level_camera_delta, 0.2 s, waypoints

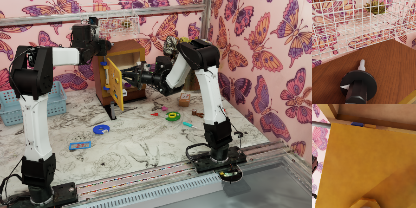R -147 504 1115, -98 -9 16, -7 99 13, 22. L -232 384 1166, 21 13 97, 98 0 -22, 13. Camera 715, 0 51 86, 100 0 0

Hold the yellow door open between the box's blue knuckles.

R500500500500500500478 L499520498497500501494
